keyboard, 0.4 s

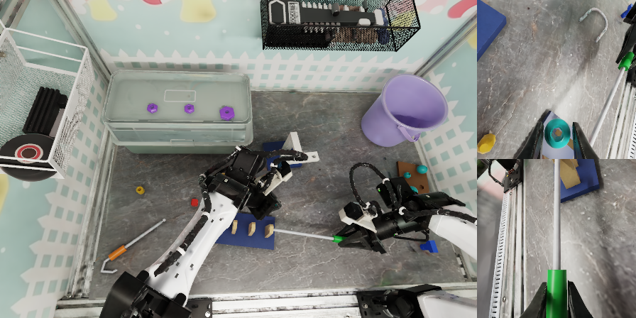R 333 666 56, -73 64 -25, 12 47 88, 19. L 138 633 152, 69 73 3, 46 -41 -79, 25. Camera 750, 6 91 40, 100 -7 0

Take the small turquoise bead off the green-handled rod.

R> x19 L> d19 f34 w19 i13 e9 l1 x25
